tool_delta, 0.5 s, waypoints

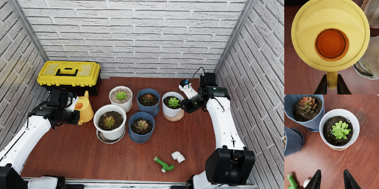R 226 677 462, -25 88 41, 87 2 49, 39. L -330 739 427, 7 89 46, 99 -1 -13, 15. Camera 896, 1 79 62, 100 -1 0

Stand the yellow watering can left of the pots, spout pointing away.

R500500500500500500499 L488493537507503488485
